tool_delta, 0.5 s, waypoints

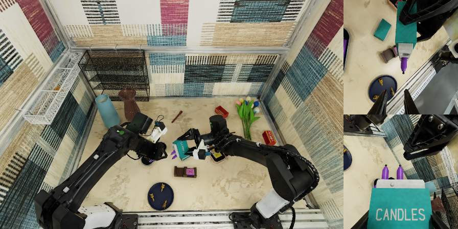R 41 691 382, -97 18 -14, -23 -84 49, 70. L -44 657 321, 57 82 10, 75 -46 -48, 24. Camera 875, -1 77 63, 100 1 0

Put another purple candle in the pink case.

R500500500500500500494 L507510508496500502501
